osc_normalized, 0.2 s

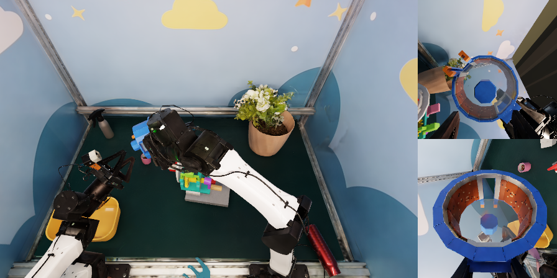R 275 105 387, 51 65 -56, -43 -37 -82, 38. L 272 189 327, 76 -58 29, -29 11 95, 61. Camera -117 -63 898, 63 0 -77, 0 -100 0

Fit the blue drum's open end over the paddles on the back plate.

[-0.003, -0.002, 0.002, 0.000, 0.000, 0.000, 1.00, 0.000, 0.000, 0.000, 0.000, 0.000, 0.000, -0.27]
